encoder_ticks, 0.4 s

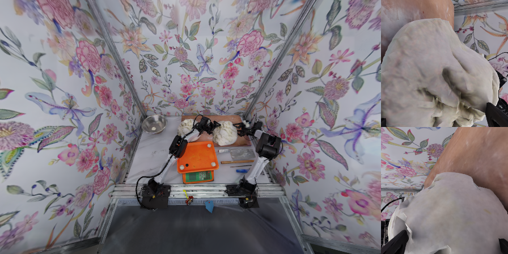R joints -25 125 84 -13 -64 25, 501 -364 98, 61 71 -35, -4 -41 -91, 93. L joints -37 154 130 -1 34 -71, 501 -190 103, 27 -90 -35, 0 -36 93, 93. Camera -127 59 893, 63 0 -78, 0 -100 0
1765,3471,2999,1902,1322,2331,93,1632,3795,3522,2035,2439,1243,93

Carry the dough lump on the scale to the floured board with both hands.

1779,3478,2988,1897,1224,2315,93,1616,3785,3503,2115,2447,1246,93
